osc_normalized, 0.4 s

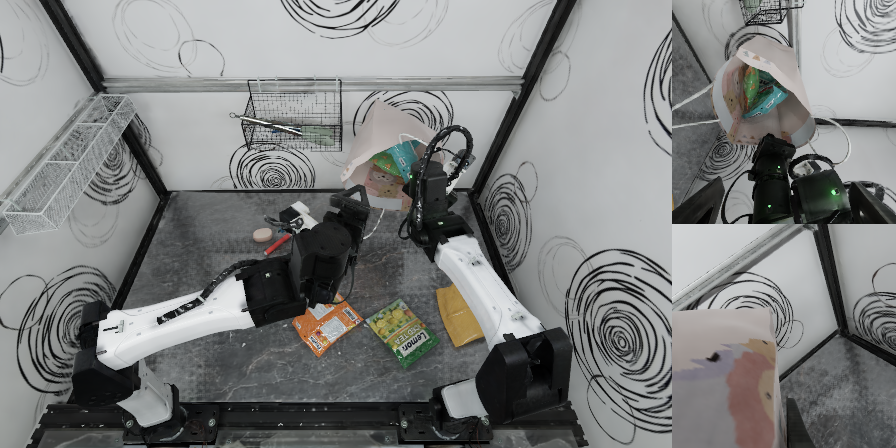R 444 -293 352, 90 -35 -27, -44 -79 -43, 4. L 278 -100 426, 93 -35 -10, 8 -8 99, 88. Camera -128 -61 879, 64 0 -77, -1 -100 0

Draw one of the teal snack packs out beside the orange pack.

[0.067, 0.024, 0.069, -0.211, -0.105, 0.002, 0.97, 0.142, -0.110, -0.034, -0.036, 0.004, 0.003, -0.88]
